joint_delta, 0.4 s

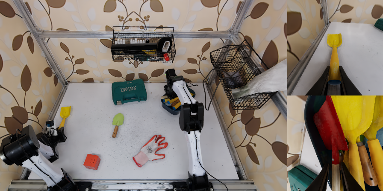R joints 8 144 133 -59 8 73, 564 -242 67, 38 -6 -92, -86 -40 -32, 29. L joints 38 106 16 61 28 14, 324 456 30, 91 10 -39, 11 -99 1, 24. Camera -132 -63 889, 64 1 -76, 0 -100 -1

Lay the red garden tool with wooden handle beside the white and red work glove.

R500499492507500500499 L500506498523501499476
